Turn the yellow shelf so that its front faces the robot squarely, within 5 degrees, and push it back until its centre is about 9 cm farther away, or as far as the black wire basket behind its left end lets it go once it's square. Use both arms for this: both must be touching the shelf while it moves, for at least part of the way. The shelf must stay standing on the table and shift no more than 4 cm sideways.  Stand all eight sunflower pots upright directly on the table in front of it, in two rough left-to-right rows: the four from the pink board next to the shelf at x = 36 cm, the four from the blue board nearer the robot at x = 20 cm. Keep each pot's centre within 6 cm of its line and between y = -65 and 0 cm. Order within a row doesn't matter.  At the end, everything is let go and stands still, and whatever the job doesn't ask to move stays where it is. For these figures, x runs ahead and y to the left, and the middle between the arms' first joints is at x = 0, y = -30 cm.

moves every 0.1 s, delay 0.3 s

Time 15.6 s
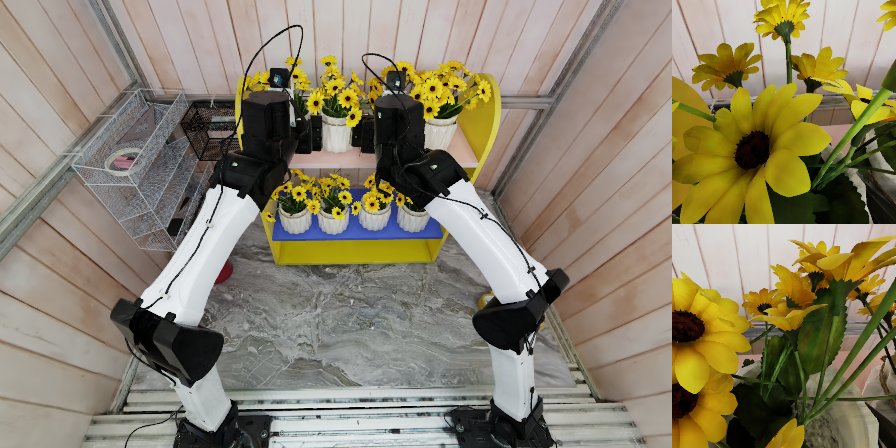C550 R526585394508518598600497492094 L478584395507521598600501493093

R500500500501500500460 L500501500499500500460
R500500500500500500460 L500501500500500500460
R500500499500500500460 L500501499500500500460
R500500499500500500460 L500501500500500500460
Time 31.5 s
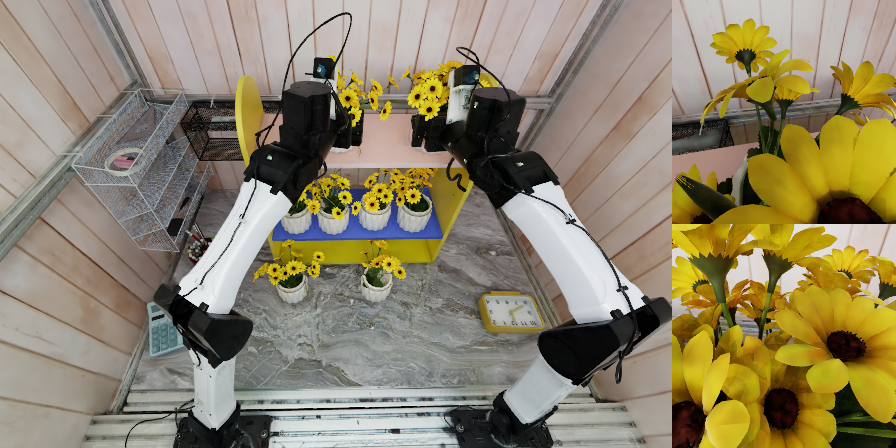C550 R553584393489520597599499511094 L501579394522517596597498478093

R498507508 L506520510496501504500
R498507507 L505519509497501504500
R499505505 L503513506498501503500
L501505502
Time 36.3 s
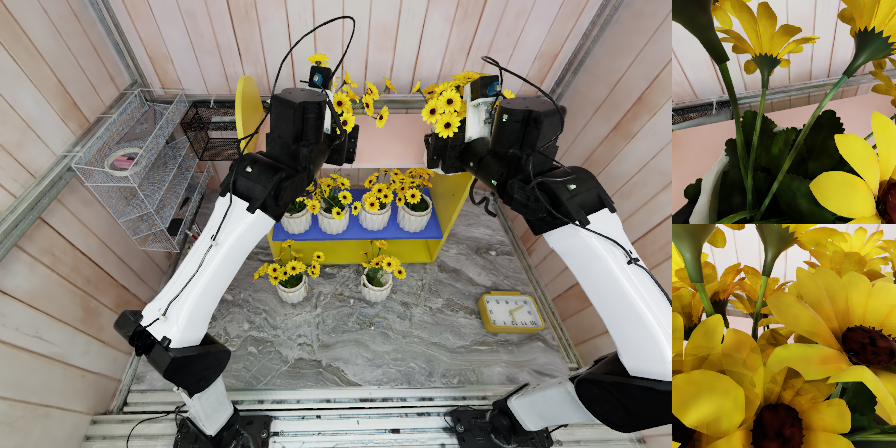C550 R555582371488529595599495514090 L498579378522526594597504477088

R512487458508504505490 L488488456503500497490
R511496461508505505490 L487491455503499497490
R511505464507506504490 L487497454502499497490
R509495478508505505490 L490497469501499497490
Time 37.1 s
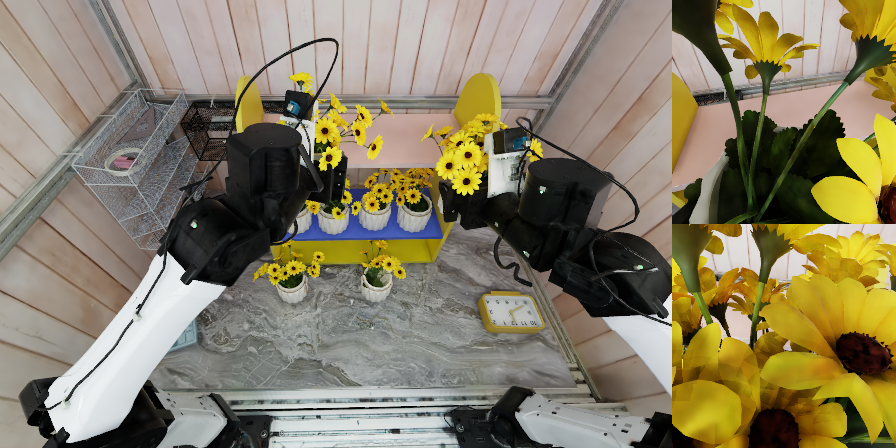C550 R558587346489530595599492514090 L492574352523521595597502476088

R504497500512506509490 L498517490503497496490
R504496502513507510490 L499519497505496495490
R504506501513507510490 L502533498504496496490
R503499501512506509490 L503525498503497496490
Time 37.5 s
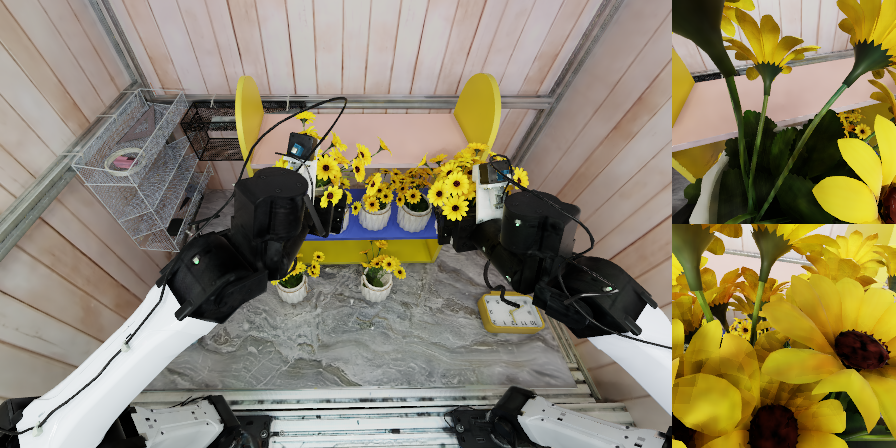C550 R558601344493534594599489511090 L492586345523526594597505475088

R503500503512505509490 L505522500503497495490
R503500503513506510490 L504520500505497494490
R503507502513506510490 L504529500504497494490
R503500502512506510490 L503522499504498495490
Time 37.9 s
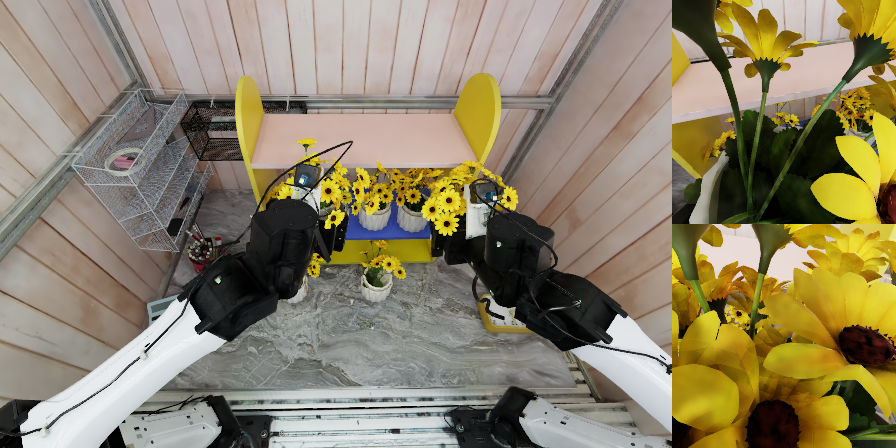C550 R559611344496534594599489508090 L493598345520527594597506478088

R502499502512506510490 L503521500504498495490
R502499503513506510490 L504522500505497494490
R502508502512506510490 L504530500504497494490
R502502502511506509490 L503523500503498495490
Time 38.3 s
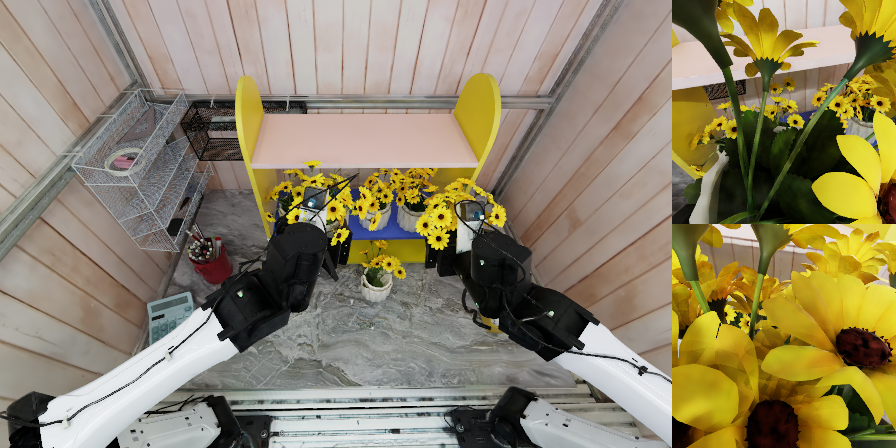C550 R559622344499534594599489505090 L495610345518526595598506480088

R502501503512506509490 L504523500503497495490
R501501504513506510490 L505525501504497494490
R501511504512506510490 L507536501503497495490
R501504503511506509490 L505532502502498497490
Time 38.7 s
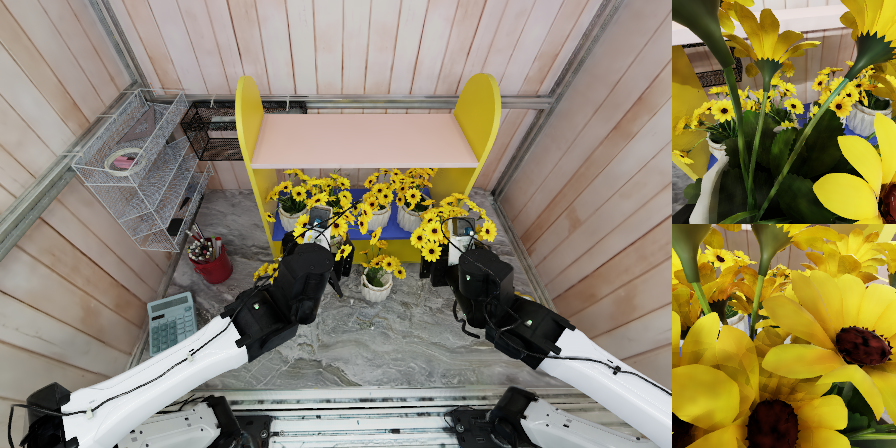C550 R559632343501533594599488503090 L496620345517525595598505482088

R500504506511506509490 L506532503502498497490
R500505508512506510490 L505530503503498496490
R501513508511506509490 L506537503503497496490
R501507506510505508490 L505531502502498497490
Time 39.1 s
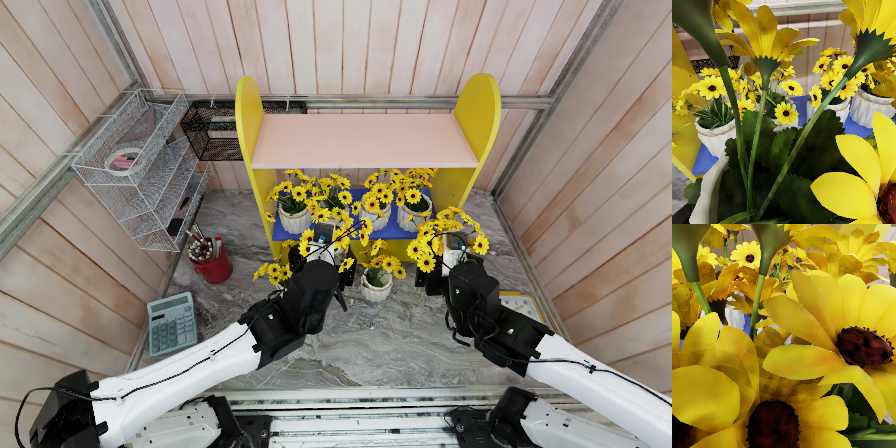C550 R559642343503533594599488501090 L497630345515525596598505483088

R501504508511505509490 L504530504502498497490
R501503511513505510490 L503529505503498495490
R502512513512506510490 L502536507503498495490
R502506510511505509490 L501531505501498497490
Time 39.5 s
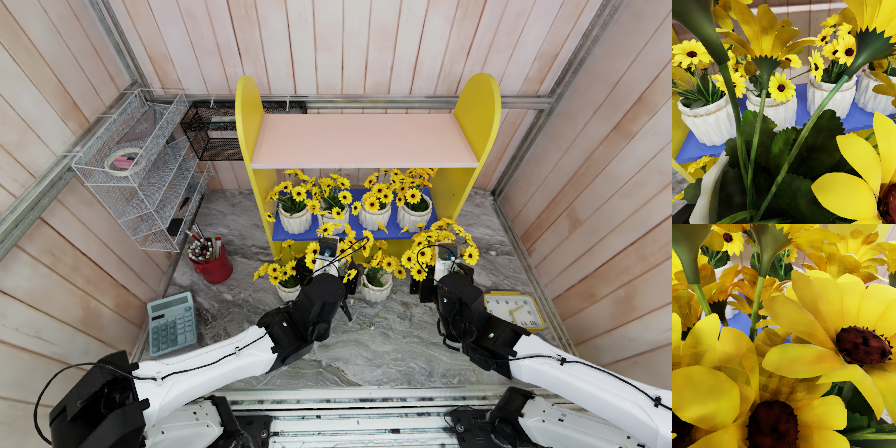C550 R559653344505534594599488499090 L499642346514525596599506484088

R503502513512505509490 L500531507502498497490
R502499516514505511490 L499528510503498495490
R502508518513505510490 L498536513503498495490
R502503513511504509490 L496531510501499497490
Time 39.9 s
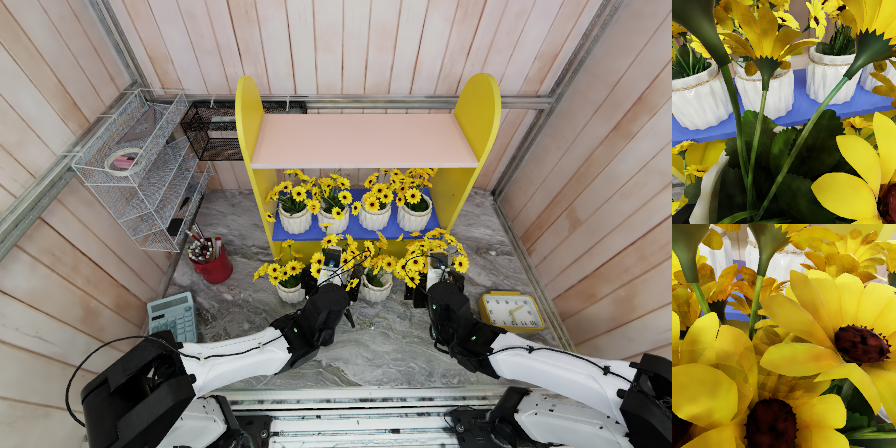C550 R558665346507534594599487498090 L501654347513525596599506485088

R501500514512503509490 L497529510502500497490
R499498516514502511490 L499527511503501495490
R499506518513502510490 L500533513503501496490
R500502513512502508490 L498530508
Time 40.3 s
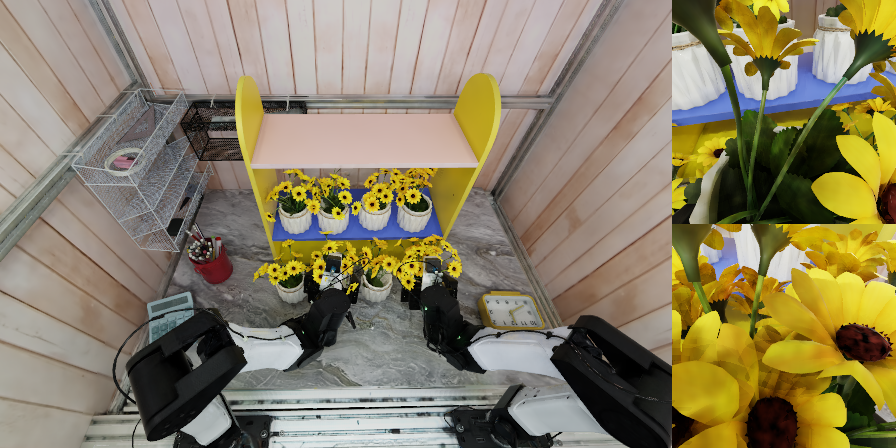C550 R559674349509535593599487495090 L500665350511525596599506487088

R499494510513501509490 L498524505
R499487510514501509490 L499516504503501497490
R500490508513501508490 L499517504502501498490
R501492507511502507490 L498518503
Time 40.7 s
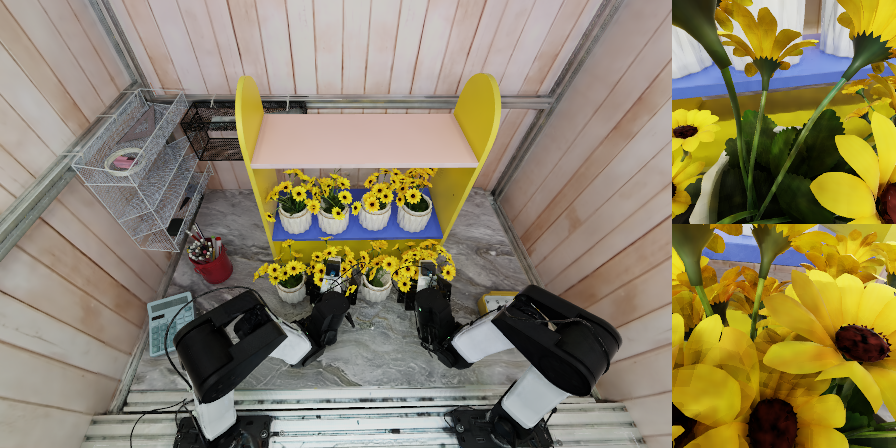C550 R559684352510535593599488494090 L500676354511524596599504488088

R501490505510501506490 L498514502
R502493504508501505490 L499510502
R502495503507501504490 L499510501
R502497502506501503490 L499510501
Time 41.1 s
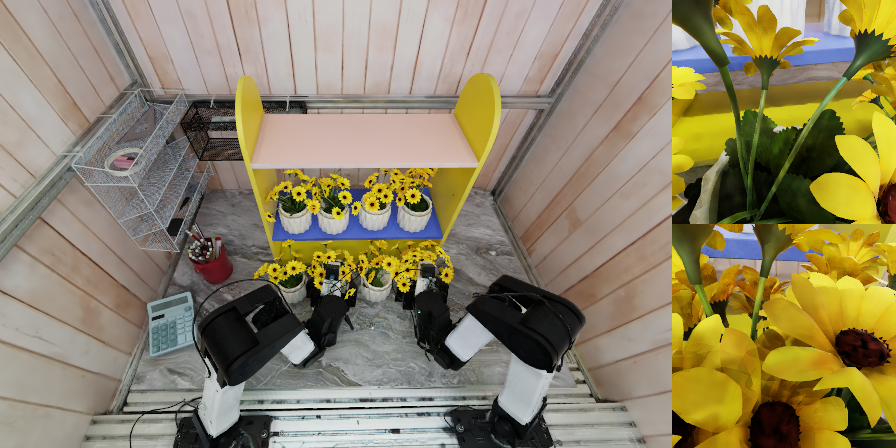C550 R558686354509530595599493493090 L500682355511523597599503488088

R502500502504501502490 L499510502
R503502501503501501490 L499510502
R503503501 L499507502
R504502500 L500504501
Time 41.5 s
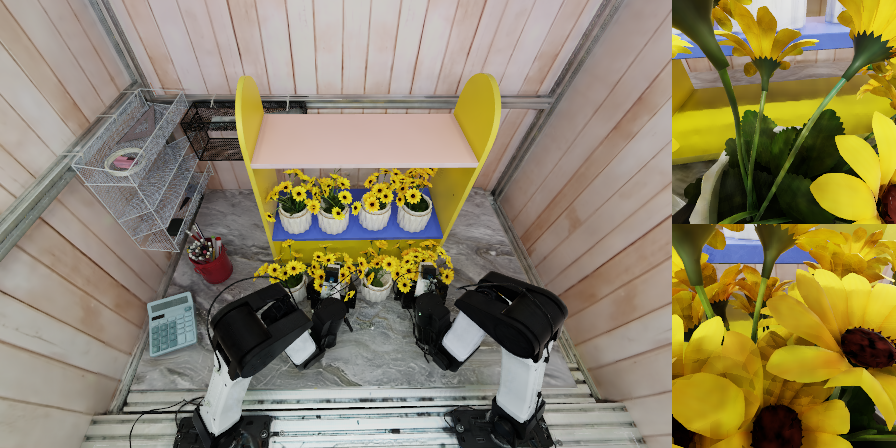C550 R558687355509527596600496492090 L500685355511523597599502488088

R504502499
R504502498500500499514 L500501501501501499514
R504502498500500499506 L499502501501501500507
R504502498500500499506 L499503501500501500507
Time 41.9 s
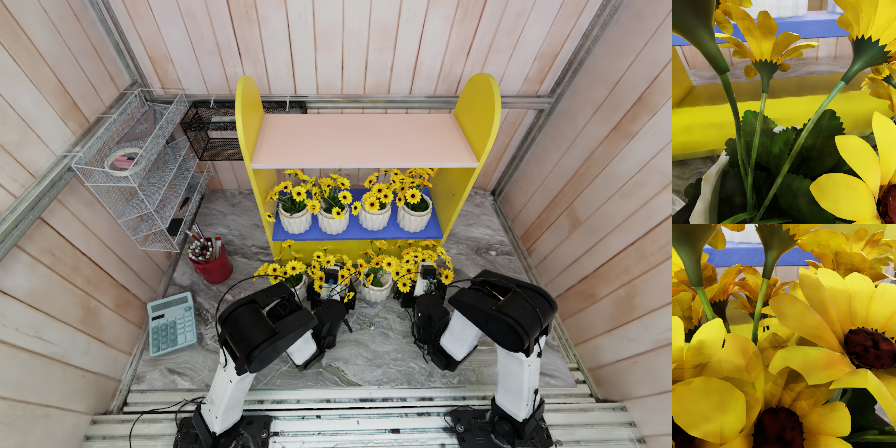C550 R558687356508525597600498492090 L500686356511522597599502488088

R503501498 L498509499498501503500
R502499498 L497514497496501504500
R502499498 L498514497496501505500
R502499499 L497511497497501504500
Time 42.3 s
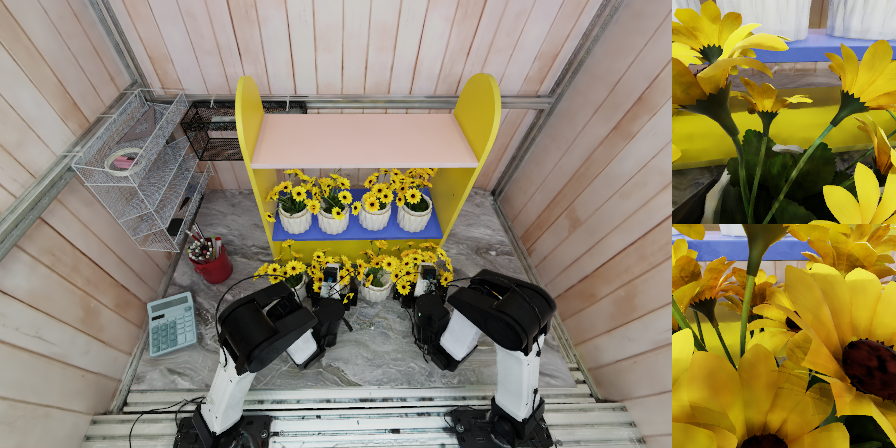C550 R558688356509525596600497492094 L500683357511518598599498489093

L497508498497501503500
L497507498498500503500
L498506498
L499504498
